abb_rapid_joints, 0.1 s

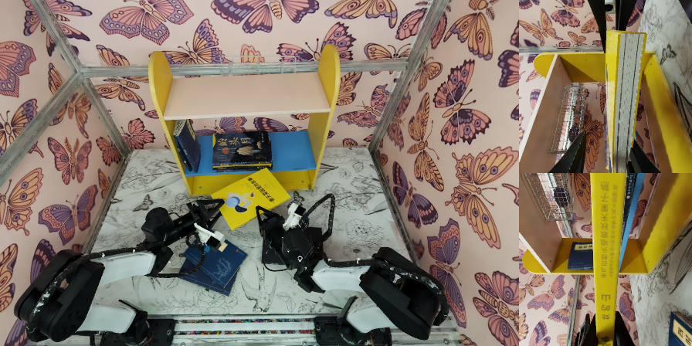R joints 49 80 21 59 19 88, 291 -48 193, 86 51 -2, 0 -3 -100, 12. L joints -24 81 23 58 33 92, 304 70 202, 55 -84 0, 2 2 -100, 37. Camera -130 -55 882, 64 0 -77, -1 -100 -1
T_ROB_R: MoveAbsJ [49.3,80.3,20.7,58.7,18.7,88.0], vmax, fine, tool0;
T_ROB_R: g_MoveTo 12.2;
T_ROB_L: MoveAbsJ [-24.0,81.1,22.6,58.0,33.0,92.3], vmax, fine, tool0;
T_ROB_L: g_MoveTo 37.2;

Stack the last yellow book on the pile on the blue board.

T_ROB_R: MoveAbsJ [49.2,79.6,20.6,58.9,18.1,88.9], vmax, fine, tool0;
T_ROB_R: g_MoveTo 0.0;
T_ROB_L: MoveAbsJ [-23.6,80.5,22.2,57.4,33.7,91.7], vmax, fine, tool0;
T_ROB_L: g_MoveTo 38.2;
